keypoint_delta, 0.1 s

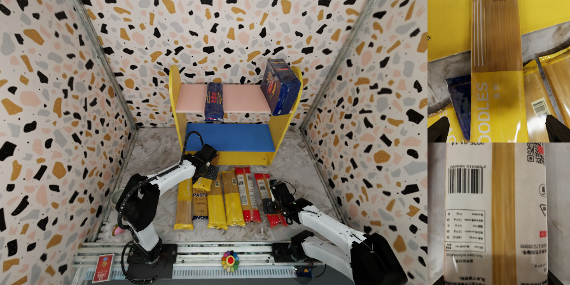R 296 863 334, -3 90 44, 100 -2 10, 77. L -35 784 470, 11 90 43, 96 1 -27, 94. Camera 880, 1 76 65, 100 -1 0

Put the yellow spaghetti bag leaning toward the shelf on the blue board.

R498490503538497507458499499 L500500500505500498496500501
